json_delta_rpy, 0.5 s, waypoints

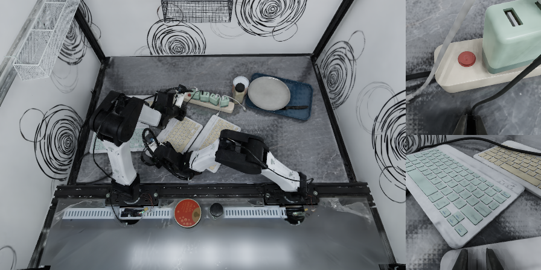R 199 249 19, 58 69 -43, 76 -65 -1, 21. L 412 123 13, 65 -40 -65, -52 -86 0, 8. Camera -168 28 854, 45 0 -89, -1 -100 -1

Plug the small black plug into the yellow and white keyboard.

{"right": {"position": {"x": 21.4, "y": -28.3, "z": -19.3}, "rotation": {"roll": -5.1, "pitch": 0.5, "yaw": -2.6}, "grip": 0.24}, "left": {"grip": 0.00}}
